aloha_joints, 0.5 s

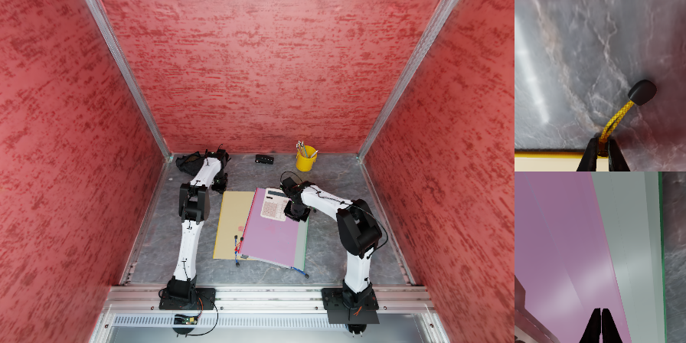R joints 30 113 80 -57 3 58, 314 -131 35, 2 -5 -100, -47 -88 4, 0. L joints -9 147 132 -76 -1 -96, 479 229 14, -2 3 -100, 100 -6 -3, 8. Camera -110 50 921, 62 -1 -78, 0 -100 1
[-0.155, 2.562, 2.300, -1.332, -0.017, -1.678, 0.09, 0.531, 1.970, 1.391, -0.990, 0.045, 1.011, 0.00]

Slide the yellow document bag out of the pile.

[-0.145, 2.553, 2.296, -1.332, 0.008, -1.631, 0.00, 0.529, 1.987, 1.372, -1.016, 0.049, 1.007, 0.00]
